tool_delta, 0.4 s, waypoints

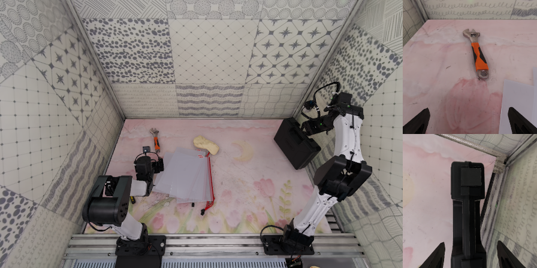R 519 640 565, -3 87 49, 95 -13 28, 60. L -268 819 498, -16 48 86, 99 6 15, 94. Camera 881, 0 77 64, 100 0 0

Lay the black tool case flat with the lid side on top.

R498499542511501504490
